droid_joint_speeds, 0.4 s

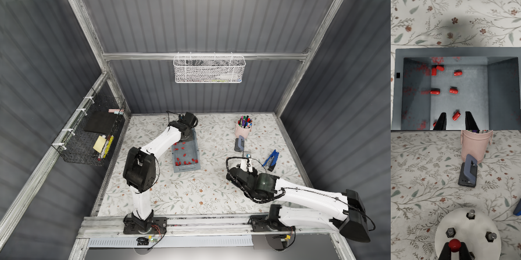R joints 61 60 41 -42 50 52, 220 -165 163, 82 -8 -57, -9 -100 2, 9. L joints -29 109 92 -48 -19 -32, 427 131 138, 50 8 -86, 12 -99 -3, 22. Camera -139 62 887, 64 0 -77, -2 -100 -1

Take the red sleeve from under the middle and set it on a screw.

[-0.15, 0.06, -0.05, 0.27, -0.07, -0.19, 0.96, -0.06, 0.06, -0.37, 0.15, 0.10, 0.58, 0.78]
